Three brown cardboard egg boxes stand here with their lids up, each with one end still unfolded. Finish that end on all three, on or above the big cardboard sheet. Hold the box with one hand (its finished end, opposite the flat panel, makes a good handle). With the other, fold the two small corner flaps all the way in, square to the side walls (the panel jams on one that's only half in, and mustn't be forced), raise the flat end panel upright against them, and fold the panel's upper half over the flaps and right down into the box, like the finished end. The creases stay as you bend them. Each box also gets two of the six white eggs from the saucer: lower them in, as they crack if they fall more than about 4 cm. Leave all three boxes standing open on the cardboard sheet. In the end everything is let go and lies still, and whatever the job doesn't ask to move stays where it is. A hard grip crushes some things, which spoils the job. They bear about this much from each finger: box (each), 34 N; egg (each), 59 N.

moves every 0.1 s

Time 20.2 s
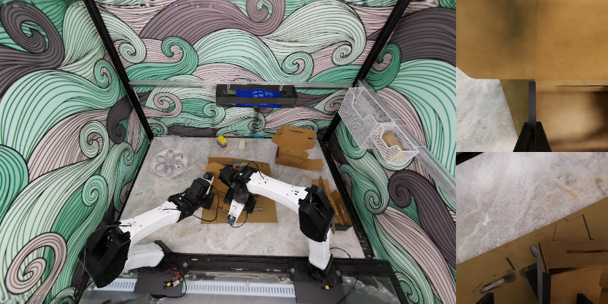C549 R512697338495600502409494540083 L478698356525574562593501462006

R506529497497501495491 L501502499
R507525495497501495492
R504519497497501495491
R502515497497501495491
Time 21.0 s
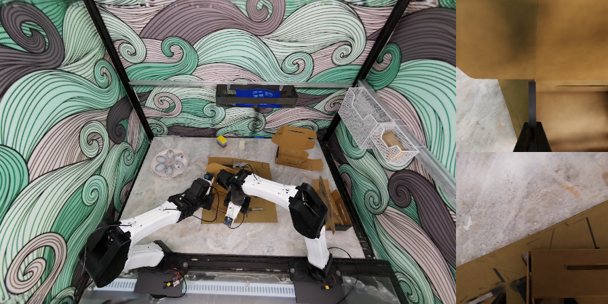C549 R509704340495600502408494540057 L478698356525574562592501461006

R502505497498502496491
R506506495497502495491
R507506495497501495491
R508506495497501495491
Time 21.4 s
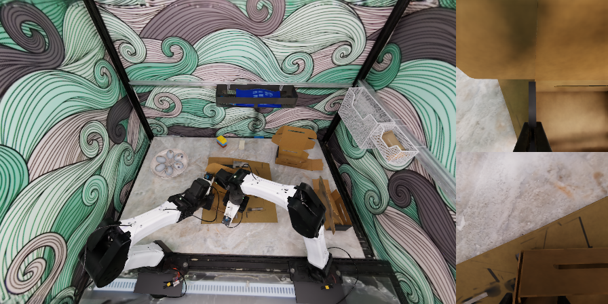C549 R508704341494600502409494540044 L478698356525574562592501461006

R508506494497501495491
R508506494497501495491
R509506494497501495491
R508505495497501495491
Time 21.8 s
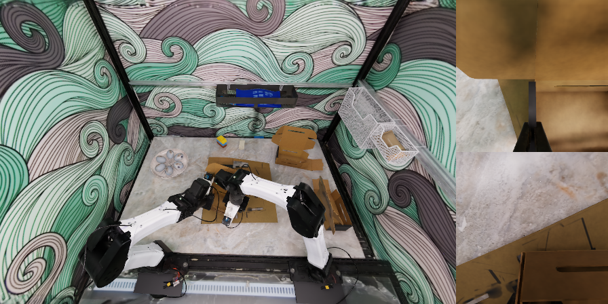C549 R509705340496600501409496540031 L478698356525574562592501461006

R507504496498501496491
R505502497498501497491
R502500499499500499491
R501499500500500500491
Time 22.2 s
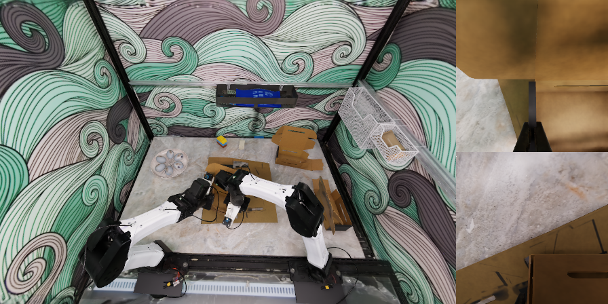C549 R510705339499600499409499541018 L478698356525574562592501461006

R500499501500500500491
R499499501500500500492
hold
hold
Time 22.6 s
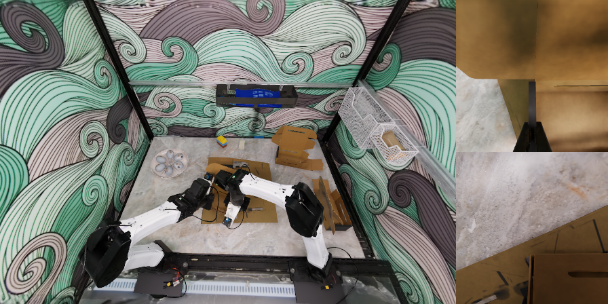C549 R510705339500600499409500541008 L478698356526574562592501461006

hold
hold
R501500500500500501532
R503499499500500501532
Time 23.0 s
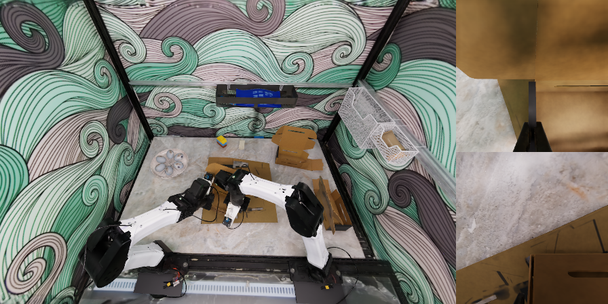C549 R510705339500600499409500541030 L478698356526574562592501461006

R503498499501500501518
R502496499
R502487499502502504500
R502478498504505506500
R504464497506509509500 L500499502500498500500
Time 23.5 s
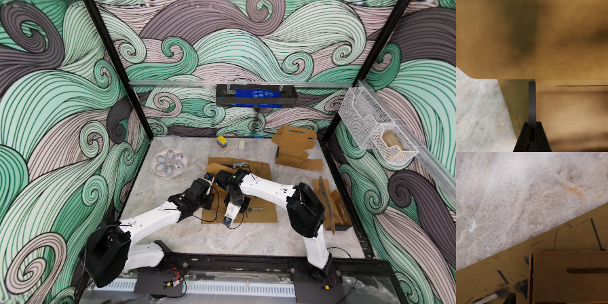C549 R510703339498600500410498543039 L478698356526574562592501461006

R505453496507513511500 L500498504500497500500
R513452492505517509500 L501495509500491499500
R522458487502520505500 L501490516501485499500
R535471481497521499500 L502485521502480498500
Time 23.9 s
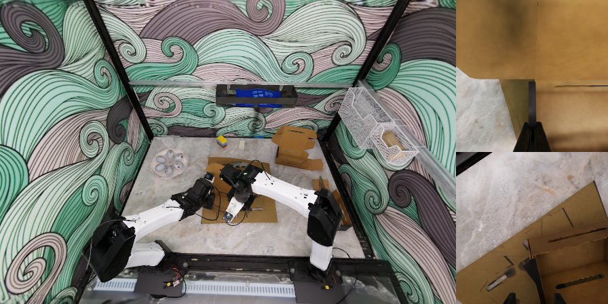C549 R512689337489599508418487555039 L478700357521576562594501467006

R544481477494522495500 L502482525503476498500
R540489480494518494500 L500484520503478498500
R543488484495519495500 L498488518502476499500
R545487487496521496500 L497491517502474499500
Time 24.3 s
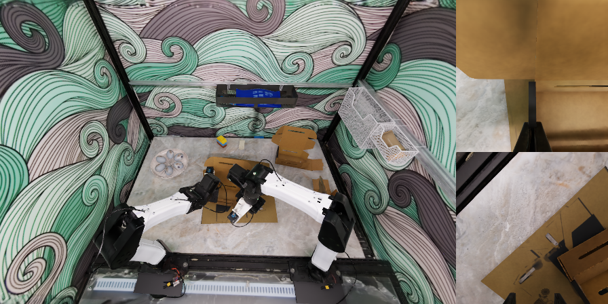C549 R522685332495600504428494570039 L480697363509575565599500485006

R540488489497518497500 L497492515502478500500
R541484493499519498500 L496493516502476500500
R542483497500520499500 L495493517502475500500
R538487498501518500500 L496493516502477500500
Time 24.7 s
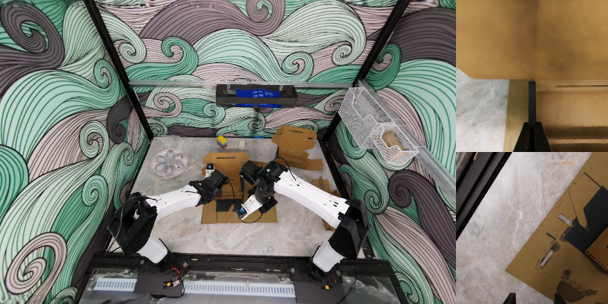C549 R534680332497600504443495582039 L481697368496576565600500505006

R540485499502519501500 L496495519502477500500
R541485500503520501500 L494497522502475500500
R535487500502518501500 L495498521502478501500
R538486501503519501500 L493499524502477501500
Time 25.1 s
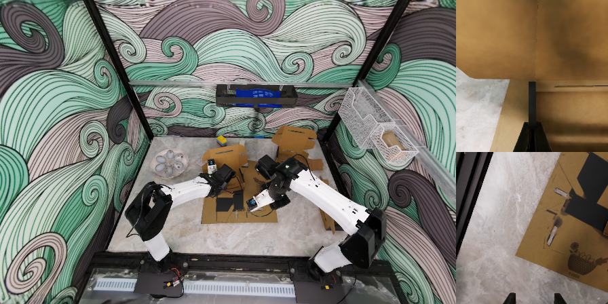C549 R545675333496600507460492591039 L483698374485576563597499524006

R539486500502520501500 L491500526502477502500
R535488499502517501500 L491499524502479502500
R537486500503518501500 L488501521502481502500
R538485500503519501500 L486502516502484503500
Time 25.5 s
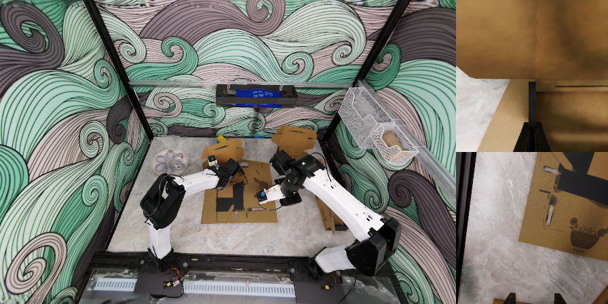C549 R554671335496599510476489596039 L484700381477576560592498538006

R533488499503517501500 L487501513502487503500
R536485500503518502500 L488502510502490503500
R537483501504519502500 L488501507501492503500
R531484501504516502500 L490500506502493503500
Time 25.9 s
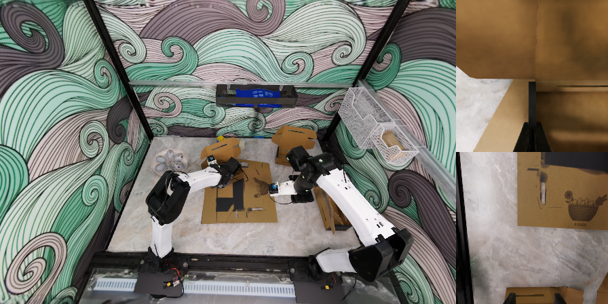C549 R565668336498599512496488599039 L483703383472576558589498545006

R532481502505517503500 L490498506502495503500
R534480503505518503500 L491498505502495504500
R530482502505516503500 L491497505502496503500
R532482501505518503500 L491497505502496503540
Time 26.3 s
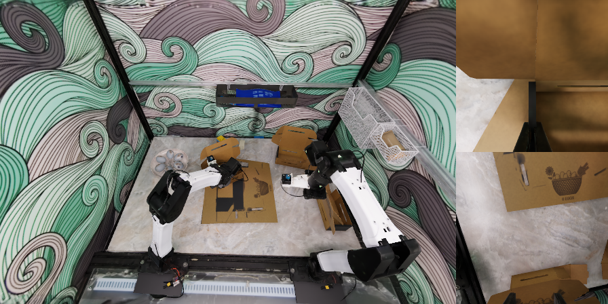C549 R578662338500599516518485597039 L482704384471576558589499546014

R533482499505519504500 L492496505502496503540
R525485499505515503500 L492496504502496503523
R523487497505517504500 L492496504502496503500
R521489494504519505500 L493497503501497503500
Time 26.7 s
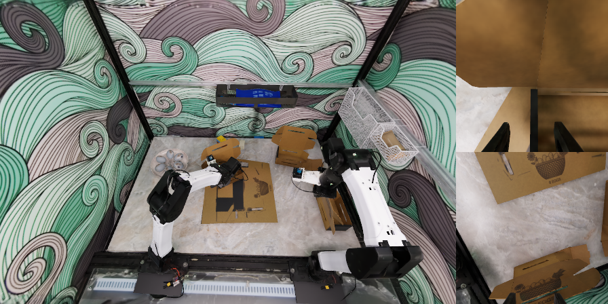C549 R588659339502598517535483592039 L482703385469575558588498548045

R525491491504524506500 L495495501501498502500
R525493489505526506500 L497493499
R521496487504526506500 L500484496503501498500
R520499486504526506500 L502474494505502496500
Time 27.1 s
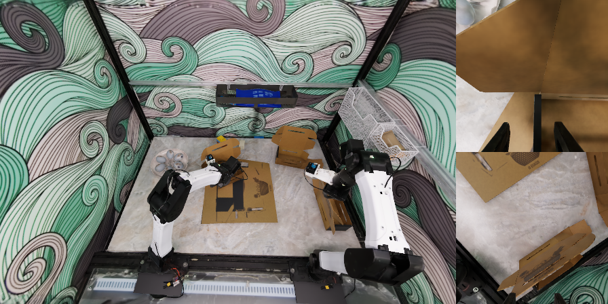C549 R596657336503598519557482580039 L481702385467574558587499549045

R520503485502527506500 L497465491506505495500
R520504486502527507500 L493459488506509495500
R519503486503527507500 L481465486502515497500
R519503487503527506500 L472474487499520500500
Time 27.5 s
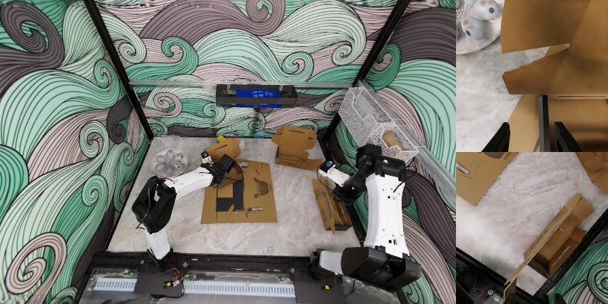C549 R606658332504598519580486558039 L475691382473572564589494545045

R517504487503525506500 L465485489495524502500
R516504489503524505500 L466491491493527503500
R511504491503519505500 L479494494494526502500
R510506493502519504500 L481496496494529503500
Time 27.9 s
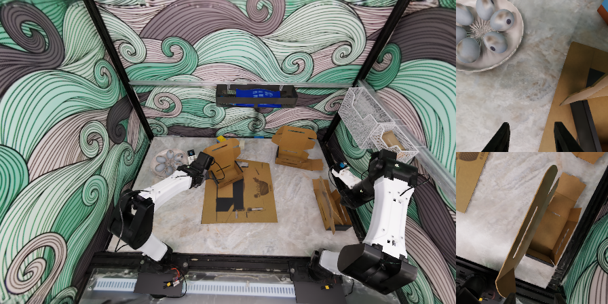C549 R612659328504598517592489537039 L460689380480576562595500531045

R511508492502522504500 L481498498494532503500
R512513492500525504500 L476500502493535503500
R512517493499527504500 L478501506493536503500
R511519496499527503500 L484502510494539503500
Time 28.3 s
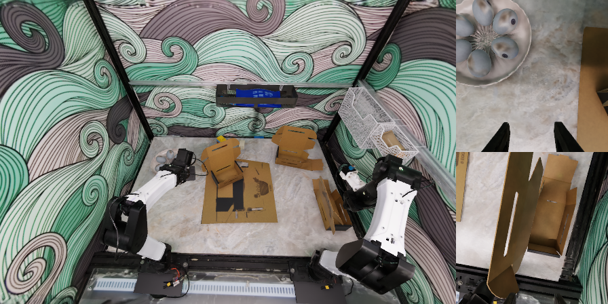C549 R615663325503599513599495515039 L447690381490581557599506509045

R513521497498528502500 L488503512494540503500
R515522498498529502500 L488503515494540503500
R516522498498529501500 L488503517494540503500
R516522498498528501500 L485503517494539503500
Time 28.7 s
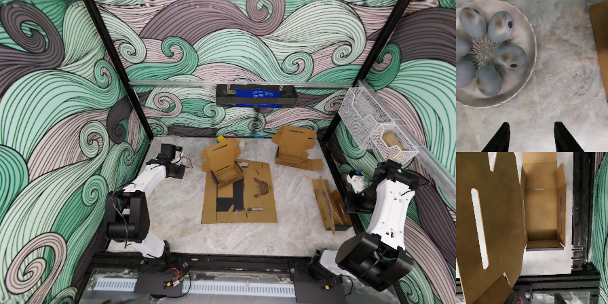C549 R618669323502600507599499488039 L436693386500586551597511481045

R515521498498528500500 L482504516495538502500
R512516499499522500500 L490502511497531501500
R511515499500520500500 L489502510497529500500
R511514498500519499500 L487502511497529500500
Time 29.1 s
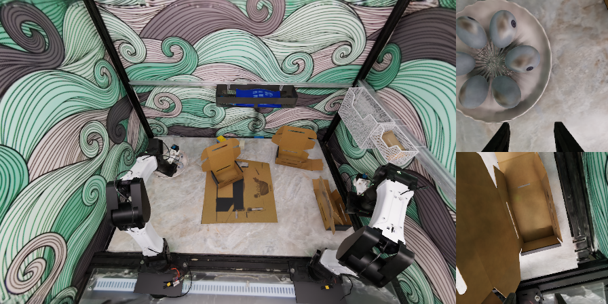C549 R621674323502600504594499467039 L426695391507590544590513458045

R511516497499519500500 L483501515497528500500
R511516497499519500500 L477503515497527500500
R511516497499520500500 L478503513496527500500
R511516497499519499500 L479503513496527499500
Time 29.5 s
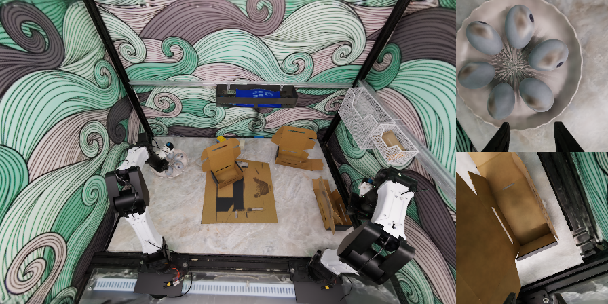C549 R624678322500600501587500451039 L413696397511592537580514441045

R508512498500514499500 L491502507497522498500
R508511499500512499500 L495502504498520497500
R507510499500511499500 L498501502497519496500
R507510498500511499500 L496500507498518496500
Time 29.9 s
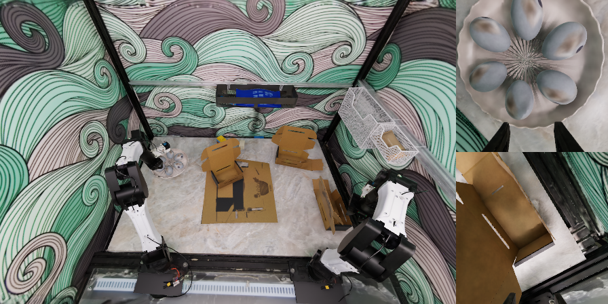C549 R625680322500600500581500441039 L406697401513594531570514430045

R506509497500509499500 L495501506499515496500
R505508497500508499500 L499502502499513495500
R504507498500506499500 L507501500499511495500
R504507498500505499500 L508499501500510494514
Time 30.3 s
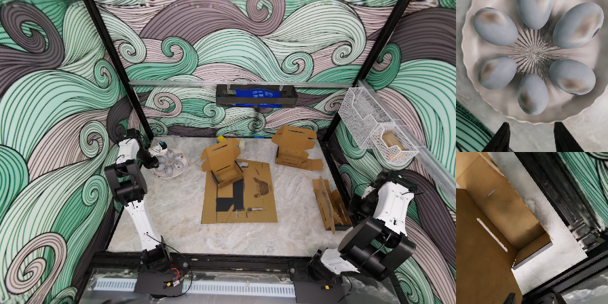C549 R626682321499600500577500436039 L401698402513595528564513424048

R504506498500504499500 L507499502500509494514
R504506498500504498500 L505499504500509494507
R503506498500503498500 L504500503500508494500
R503506498500503499500 L505501503500508494500
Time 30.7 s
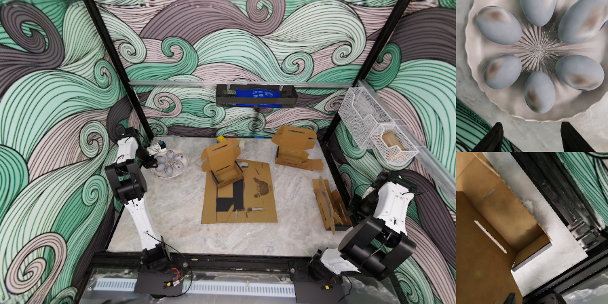C549 R626682321499600499575500434039 L399698404514595526561513422058

R503505498500503499500 L507500502500508494500
R503505498 L509500501501507494500
R503504498 L511499500501506494500
R503504498 L512499499501505494500
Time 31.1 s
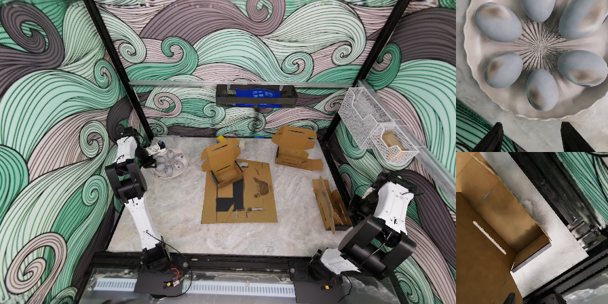C549 R627683321499600499574500433039 L398699404514596525558512420058

R503503498 L512499500501504494500
R502501499 L511499501502504494500
L511499501502503494500
L508499501501503495500
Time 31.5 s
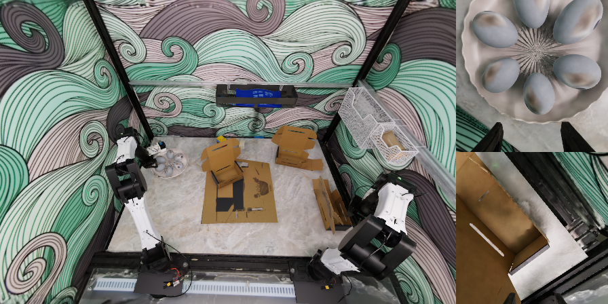C549 R627684321500600499574499432039 L400698404518595526557511418058

L506500500501502497500
L503500500
hold
hold
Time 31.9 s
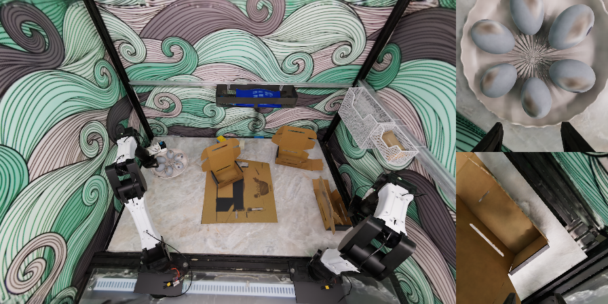C549 R627684321500600499574499432039 L401698404521594526556510418058

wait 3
L500505500499499500500
L501508500
L503518501496500499500
L504526502495501498500
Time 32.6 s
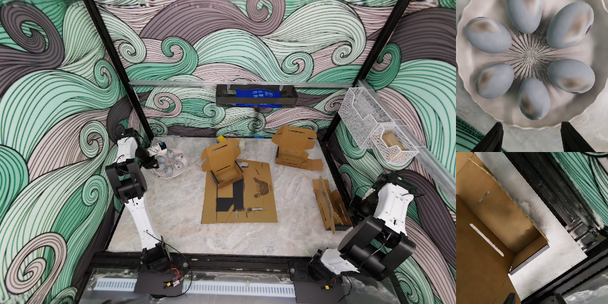C549 R627683321500600500574499432039 L401701404522595524556508417058

L506532504494501498500
L506530506495501498500
L505521508497501499500
L505513510
